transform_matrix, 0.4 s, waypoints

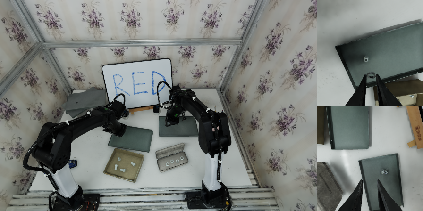R 375 -130 104, 5 36 -93, 98 -18 -2, 28. L 332 135 63, 18 -10 -98, -42 -91 1, 17. Camera -146 -66 863, 65 -2 -76, -2 -100 0
right matrix: 0.170 0.984 0.046 0.375 0.915 -0.175 0.363 -0.130 0.365 -0.019 -0.931 0.104; gripper: 0.028
left matrix: 0.890 -0.417 0.183 0.332 -0.406 -0.909 -0.096 0.135 0.206 0.011 -0.979 0.063; gripper: 0.017

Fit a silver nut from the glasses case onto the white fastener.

right matrix: 0.170 0.984 0.048 0.375 0.915 -0.175 0.364 -0.130 0.366 -0.018 -0.930 0.103
left matrix: 0.880 -0.419 0.223 0.341 -0.406 -0.908 -0.102 0.132 0.245 -0.001 -0.969 0.068; gripper: 0.011
